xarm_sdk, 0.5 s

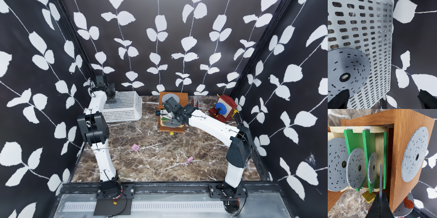R 386 -25 212, 70 -2 -71, 71 -7 70, 2. L 580 408 184, 70 5 -72, 71 6 70, 94. Camera -122 56 856, 64 -1 -77, -1 -100 1
right.set_servo_cartesian([385.7, -25.3, 211.7, 135.6, -2.0, 86.3])
right.set_gripper_position(21)
left.set_servo_cartesian([579.5, 407.7, 183.7, 135.8, 0.3, 94.6])
left.set_gripper_position(843)

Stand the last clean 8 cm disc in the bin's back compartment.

right.set_servo_cartesian([419.3, -25.9, 168.6, 137.4, -1.1, 87.0])
right.set_gripper_position(0)
left.set_servo_cartesian([579.2, 407.6, 183.3, 135.9, 0.3, 94.6])
left.set_gripper_position(850)
